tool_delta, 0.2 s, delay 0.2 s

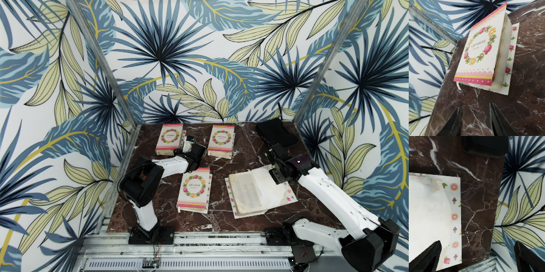R 361 686 363, 47 77 43, 80 -58 17, 90. L -168 773 537, -55 44 71, 76 62 20, 34. Camera 879, -2 77 64, 100 3 0

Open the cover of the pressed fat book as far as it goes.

R500500500500500500499 L531521530498516524498
